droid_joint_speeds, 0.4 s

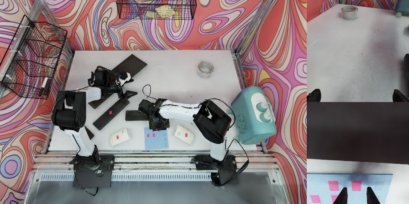R joints 58 110 71 -53 0 53, 177 -24 24, -2 -2 -100, 8 -100 2, 24. L joints -6 107 54 8 61 40, 389 118 110, 27 -90 -34, -95 -30 2, 86. Camera -142 -2 945, 46 1 -89, 0 -100 -1

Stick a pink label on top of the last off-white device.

[0.01, 0.04, -0.04, 0.08, 0.00, 0.01, 0.74, 0.00, 0.00, 0.00, 0.00, 0.00, 0.00, 0.07]
